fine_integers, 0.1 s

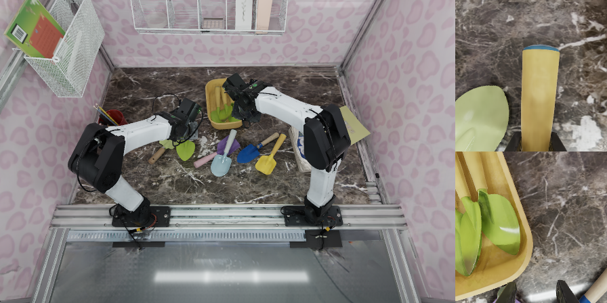R 366 -80 115, 43 -6 -90, -25 -97 -5, 34. L 326 160 59, 48 5 -87, 4 -100 -3, 20. Camera -185 -8 877, 46 0 -89, 0 -100 -1
36551,-8026,11529,30311,-3959,6932,3407,32587,15971,5853,-30039,-507,-7758,2032

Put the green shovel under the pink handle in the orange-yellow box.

33671,-10448,12751,29471,-5633,7253,4368,33667,14929,9547,-30107,-583,-8149,0
